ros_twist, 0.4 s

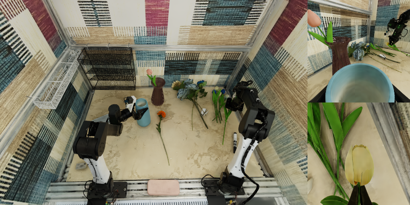R 457 -471 76, 21 -9 -97, -47 -88 -2, 5. L 423 126 189, 57 -82 0, -82 -57 2, 77. Camera -115 65 884, 62 -1 -78, -2 -100 0

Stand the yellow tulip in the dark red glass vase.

right_twist: {linear: {x: -0.061, y: 0.024, z: 0.139}, angular: {x: -0.25, y: -0.50, z: -0.01}}
right_gripper: {position: 0.000}
left_twist: {linear: {x: 0.000, y: 0.000, z: 0.000}, angular: {x: 0.00, y: 0.00, z: 0.00}}
left_gripper: {position: 0.035}
